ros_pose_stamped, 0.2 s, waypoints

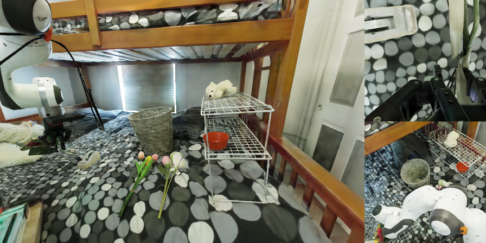R 189 526 130, -3 -8 -100, -87 -50 7, 28. Camera 241 -387 476, 61 73 -30, 76 -64 -1
pose: {position: {x: 0.1895, y: 0.5263, z: 0.1304}, orientation: {x: 0.865, y: -0.500, z: 0.007, w: 0.043}}
gripper: {position: 0.0279}

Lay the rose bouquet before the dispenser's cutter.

pose: {position: {x: 0.1794, y: 0.5022, z: 0.0914}, orientation: {x: 0.912, y: -0.408, z: 0.014, w: 0.035}}
gripper: {position: 0.0000}
